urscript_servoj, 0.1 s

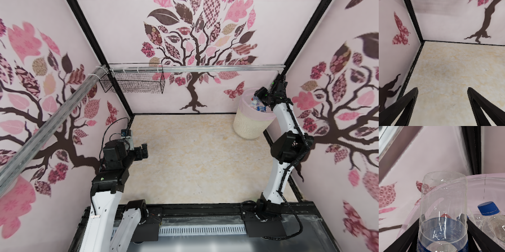R joints -13 128 130 -29 -5 35, 629 -431 295, 89 -11 -45, -37 -75 -55, 61. L joints 5 43 48 -38 1 0, 269 325 260, 84 7 -54, 8 -100 0, 89. Camera -55 59 799, 64 -1 -77, -2 -100 0
servoj([-0.2187, 2.2424, 2.2700, -0.4994, -0.0902, 0.6160]) # right
rq_move(80) # right
servoj([0.0861, 0.7504, 0.8408, -0.6628, 0.0166, 0.0068]) # left
rq_move(2) # left

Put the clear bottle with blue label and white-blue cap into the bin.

servoj([-0.2118, 2.2438, 2.2682, -0.4851, -0.0748, 0.5981]) # right
rq_move(136) # right
rq_move(0) # left
